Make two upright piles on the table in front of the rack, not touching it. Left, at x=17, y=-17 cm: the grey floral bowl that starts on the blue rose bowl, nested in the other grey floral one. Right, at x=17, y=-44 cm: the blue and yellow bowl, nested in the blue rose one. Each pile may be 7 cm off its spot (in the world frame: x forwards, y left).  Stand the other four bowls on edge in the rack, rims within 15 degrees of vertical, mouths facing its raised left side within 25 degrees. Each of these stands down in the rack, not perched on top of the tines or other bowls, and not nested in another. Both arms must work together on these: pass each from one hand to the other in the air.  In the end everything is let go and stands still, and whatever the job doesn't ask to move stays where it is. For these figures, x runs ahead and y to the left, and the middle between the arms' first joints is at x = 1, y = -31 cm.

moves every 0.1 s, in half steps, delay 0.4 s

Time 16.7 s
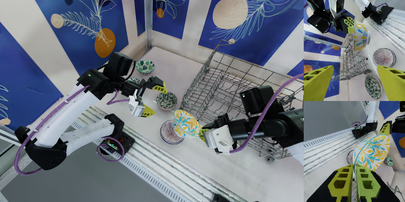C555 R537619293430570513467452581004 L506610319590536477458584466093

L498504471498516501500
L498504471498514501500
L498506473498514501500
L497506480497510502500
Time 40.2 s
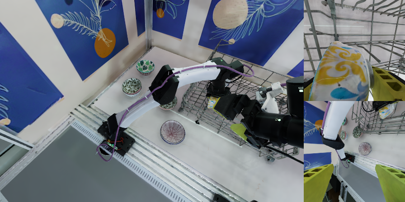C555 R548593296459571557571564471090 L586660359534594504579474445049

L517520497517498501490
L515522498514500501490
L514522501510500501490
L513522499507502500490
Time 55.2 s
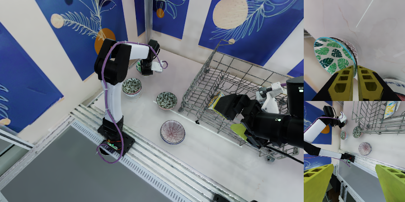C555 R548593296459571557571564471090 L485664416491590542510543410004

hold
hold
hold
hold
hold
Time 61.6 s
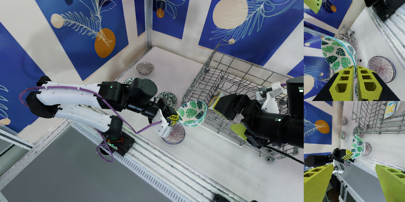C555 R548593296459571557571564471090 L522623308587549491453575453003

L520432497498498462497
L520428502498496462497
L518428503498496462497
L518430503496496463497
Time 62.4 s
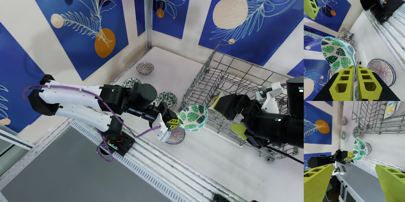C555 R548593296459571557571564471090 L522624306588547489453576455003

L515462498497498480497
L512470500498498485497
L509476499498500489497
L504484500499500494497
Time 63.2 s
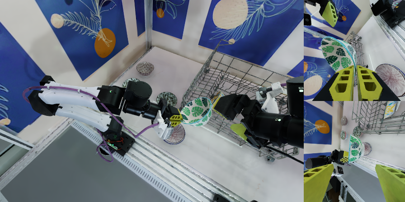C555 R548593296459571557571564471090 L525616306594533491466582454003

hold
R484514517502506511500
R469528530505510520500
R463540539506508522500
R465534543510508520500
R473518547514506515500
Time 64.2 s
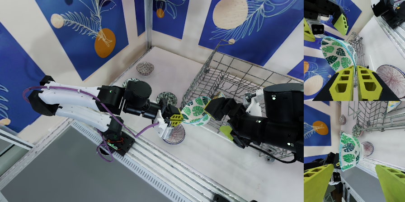C555 R543603301456569557566568467090 L525616306594533491467582453003

R476522533
R478528532501502502500
R481532530
R484532528
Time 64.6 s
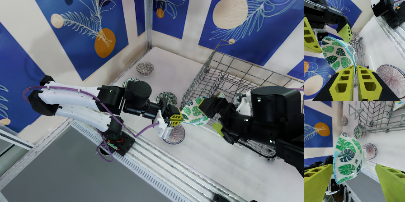C555 R541607305454566560564571470090 L525616306594533491467582453003

R487528524499502498500
R489522521
R489522521499504498495
R488522519499502498495
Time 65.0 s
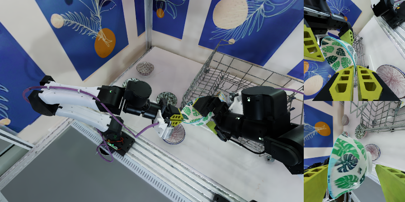C555 R538610308453566559563572470090 L525616306594533491467582453003

R490524518
R494524518498504497495
R495522515498504497495
R497518514499504498493
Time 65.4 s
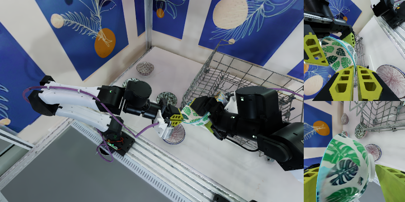C555 R536612309453566559563572470086 L525616306594533491467582453003

R498516513
R500516512501504497460
R500516512499504498460
R497512511499504498473
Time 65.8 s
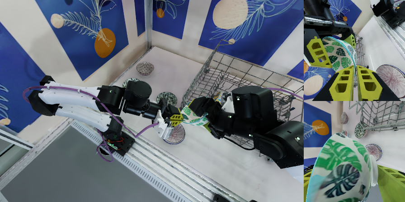C555 R535613310453566558563571470079 L525616306594533491467582453003

R493502511503500501480 L502496499
R494496509506500501481 L503492498
R494496509506500501481 L503492498
R494496509 L503492498
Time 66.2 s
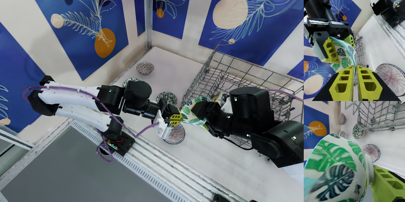C555 R536616310455569557564569467053 L524617306594534492466582454003

R495494508 L503492498
R495492508 L505490497
R495492508 L505490497
R495492508 L505490497
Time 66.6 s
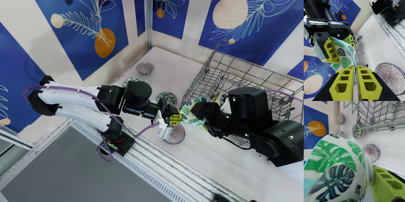C555 R536616310455569557564569467052 L524617306593535492465582454003

R495492508 L503490498
R495492508 L503490498
R494492506 L505490497
R494492506 L504490495
R494492506 L504490495
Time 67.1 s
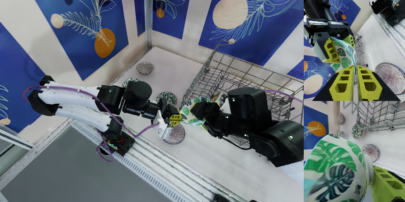C555 R536616310456569558564569467052 L524617307593535492465582454003

R496492505 L502490496
R496492505 L502490496
R496492505 L502490496
R496492505 L504492495498502497521
R496494505 L505492497498502497521
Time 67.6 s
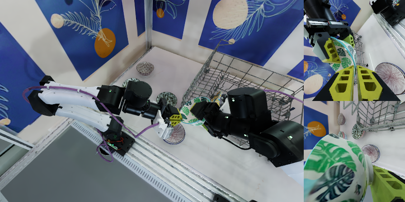C555 R536616310456569558564569467052 L524617307593535492465582454003

R497494502 L502500499500502500516
R509510485492500498490 L491536508507498515500
R514520477487500494490 L487554510509496523500
R514520477485500495490 L486558511508496525500
R514520477485500495490 L457556510508498528510
R512520478485500495490 L426552510509500530510
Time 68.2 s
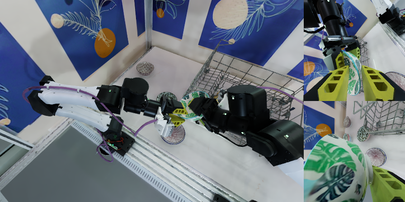C555 R534613314454563563562573472051 L526608305597522488475583451023

R508516479488498496490 L402546508508502533506
R508508486493500497490 L415546507507502531500
R537500491494504487490 L436562523506492536500
R565494495495506480490 L451584539502484541500
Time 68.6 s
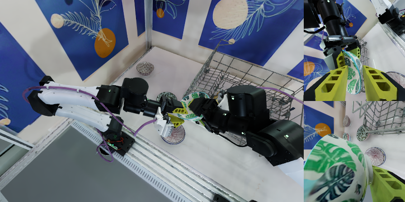C555 R534614313454565561563572471051 L523609305596523488474583451033

R591488498494510471490 L451586554500476542500
R568482500498506478490 L457572545499480533500
R569484498499504475490 L462570542496484535500
R578490497496506470490 L466574551492484540500
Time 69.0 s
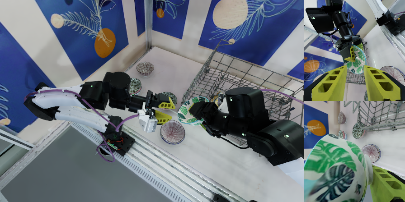C555 R537617311457570557565568466051 L514605306597522488475584451034

R596488500492510465490 L465576566489480544500
R575490503496508470490 L471572534489492540500
R576492505494508466490 L474580523486498542500
R583496505489508462490 L471584529484498543500
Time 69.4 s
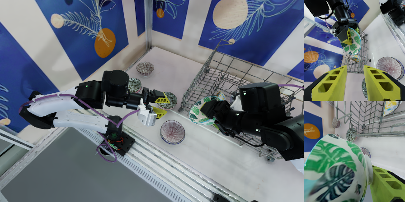C555 R549615310466576556571559462051 L511609318596529504478581446034

R598490510489512460490 L467582553482488544500
R602486513488512458490 L466582556481488545500
R600490509487510456490 L467580546479494543500
R600490509484510456490 L465576547478492541500
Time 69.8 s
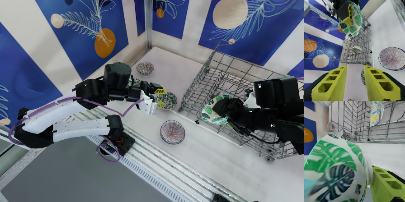C555 R559613310477581554576550458051 L509612329592537516478578442034

R579498506485508464490 L469566522480498533500
R583500505483508464490 L468564520477496531500
R590504506480508463490 L466564525473492528500
R602504510479510459490 L462566542468484529500
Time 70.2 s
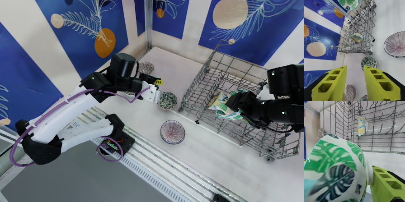C555 R572609314493585552580536452051 L506617345582549528477574437034

R611510509477508458490 L463572546468482532500
R611514505472508458490 L462572542468482532500
R611516505470506459490 L461566540469480530500
R608522504467506462490 L456564543472478531500
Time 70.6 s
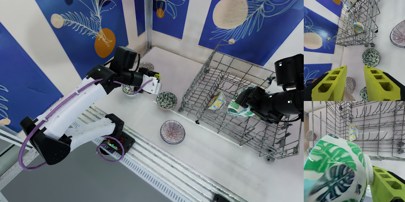C555 R583608316506588547582522448051 L503620355575557533477570432034

R608528500465504463490 L453564545473474533500
R608532497464504464490 L452562548474474535500
R609536494462504465490 L452564548474472535500
R609534494462504465490 L452564548474470535500
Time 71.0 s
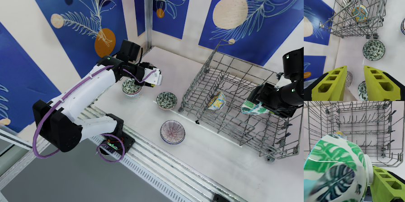C555 R596610319518590539583507444051 L501626366568565535479562425034

R607534495460504466490 L449564547474468535500
R581524490468502470490 L456552524476476526500
R582524488466504471490 L455552525476474526500
R586526487465504470490 L453554527475472527500
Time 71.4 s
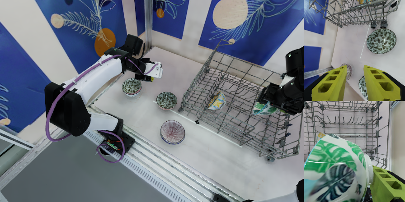C555 R611616321531592524581488443051 L498631379554574539482556419034

R601530489461506467490 L451560539474468530500
R607542491456506466490 L447566544472464531500
R604546493455506464490 L444566543470464532500
R596542493456504466490 L444560539472464531500
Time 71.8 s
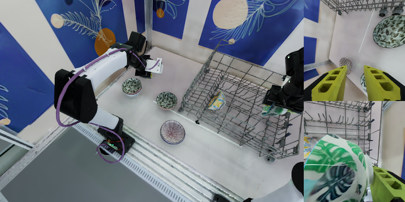C555 R621620323539591514580474445051 L495634388544579542487552416034

R568526489466504471490 L443562542471462534500
R546506483476502477490 L442564536470462535500
R529492482483502480490 L444564527467464534500
R525488483487502482490 L446562512466468533500
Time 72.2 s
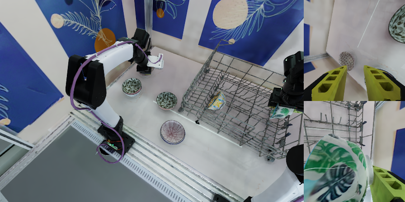C555 R634629325548588499575458449051 L493639400530584544495548412034

R523490484488504484490 L449560496465472531500
R521490485488504484490 L451556485466476528500
R521490485488504484490 L455556476465480526500
R518492487489502486490 L455556469464482525500
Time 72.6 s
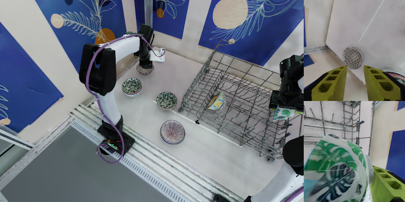C555 R638631325551586495574453452051 L491642414518587546504546411034

R514498489489502490490 L457554465465484524500
R508504490491502494490 L457554461465486524500
R504504491493502497490 L459554460465486524500
R500502493 L459552460465486524500
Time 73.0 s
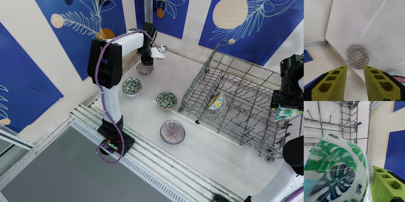C555 R639629325555584494572450452051 L491643420511588546509545411034

R499502494 L459552460465488524500
R498502497 L459552452467490523500
L460550447466492521500
L460550442466494521500
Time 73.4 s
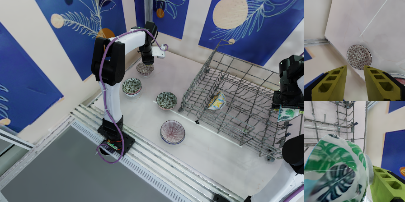C555 R641629324557581491570446453051 L491644423507589546512545411034

L463550443466494521500
L463548443468494520500
L464548445468494520500
L467544445468496517500
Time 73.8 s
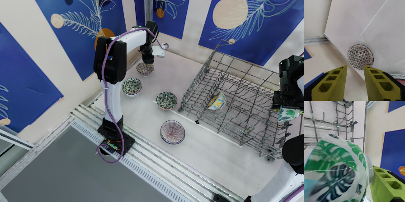C555 R641629324557581490570445454051 L490645424505589545513544411034

L471536449473498514500
L477522455478498511500
L483514464484500508500
L486512469485500507500
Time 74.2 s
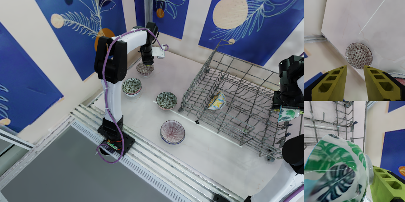C555 R641629324557581490570445454051 L488648423501591541513540409034

L490508476489500505500
L493506485494500501500
L498502492
hold
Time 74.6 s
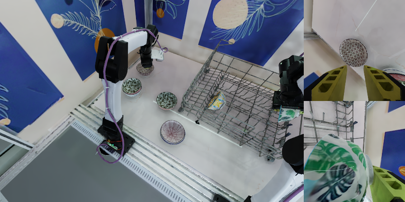C555 R641629324557581490570445453051 L486650419497594535512535407034

hold
hold
R501510497
R501516494499502498490
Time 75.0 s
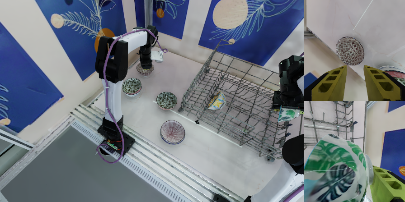C555 R641629324557581490569445453051 L486650418496594533512533406034

R502518496
R507508500504502495490
R509500504507502493490
R509496504509502492490
R511494503508502490490 L500496500
R511486503510502489490
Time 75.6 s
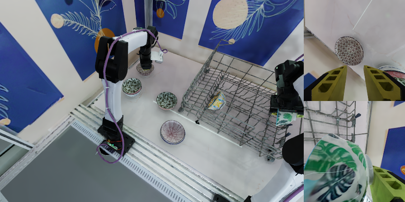C555 R640635321555582485571444456051 L486651417496595532512532406034

R513476506511502491490 L502496499
R513470506513502490490 L503496501
R511466507513502490490 L503496501
R511468507513502490490 L501494502
